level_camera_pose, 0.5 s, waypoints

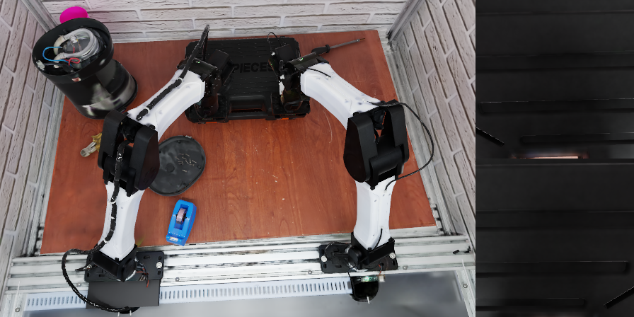R 150 797 438, 0 100 8, 100 0 6, 40. L -75 798 424, 0 100 8, 100 0 4, 40. Camera 856, 1 94 35, 100 -1 0
R538699360500600508600500506040 L481700356500600508600500504040

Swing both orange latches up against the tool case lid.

R538700359500600507600500506000 L481700356500600508600500505000
